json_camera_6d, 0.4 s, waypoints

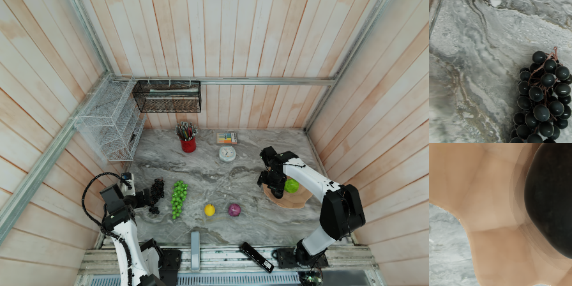R 260 219 866, 0 63 78, 89 35 -29, 72. L -344 223 794, -12 -10 99, 98 -15 11, 91. Camera 910, 0 -63 -78
{"right": {"position": [0.260, 0.219, 0.866], "rotation": [0.457, -0.691, 0.560, 0.890, 0.354, -0.289], "gripper": 0.072}, "left": {"position": [-0.344, 0.223, 0.794], "rotation": [-0.134, -0.984, -0.117, 0.983, -0.147, 0.109], "gripper": 0.091}}

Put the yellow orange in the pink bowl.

{"right": {"position": [0.100, 0.245, 0.826], "rotation": [0.496, -0.680, 0.540, 0.868, 0.387, -0.310], "gripper": 0.072}, "left": {"position": [-0.344, 0.223, 0.794], "rotation": [-0.134, -0.984, -0.118, 0.983, -0.148, 0.111], "gripper": 0.092}}
